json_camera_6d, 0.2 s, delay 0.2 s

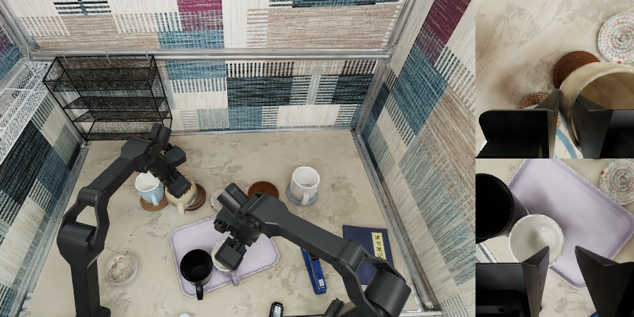R -1 233 797, -26 51 82, 53 -64 56, 34. L -211 73 957, 20 39 90, 69 59 -41, 9. Camera 883, -2 -63 -78
{"right": {"position": [-0.001, 0.233, 0.797], "rotation": [-0.805, -0.583, 0.107, 0.534, -0.635, 0.558], "gripper": 0.034}, "left": {"position": [-0.211, 0.073, 0.957], "rotation": [0.694, -0.703, 0.155, 0.692, 0.592, -0.414], "gripper": 0.009}}

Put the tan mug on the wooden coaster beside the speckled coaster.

{"right": {"position": [-0.011, 0.247, 0.826], "rotation": [-0.805, -0.583, 0.107, 0.534, -0.635, 0.558], "gripper": 0.034}, "left": {"position": [-0.200, 0.063, 0.979], "rotation": [0.695, -0.701, 0.159, 0.694, 0.595, -0.405], "gripper": 0.000}}
